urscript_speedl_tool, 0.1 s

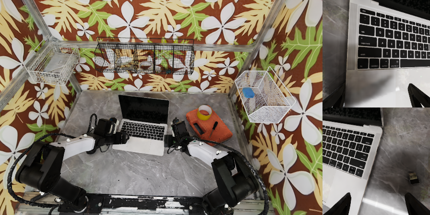R 63 831 410, -27 83 49, 96 23 15, 81. L -238 855 434, 34 83 45, 94 -32 -11, 94. Camera 888, 0 79 61, 100 0 0

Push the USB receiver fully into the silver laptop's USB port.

speedl(in_tool([-0.019, 0.080, -0.004, 0.01, 0.23, -0.36]), a=5) # right
rq_move(57) # right
speedl(in_tool([0.000, 0.000, 0.000, 0.00, 0.00, 0.00]), a=5) # left
rq_move(1) # left
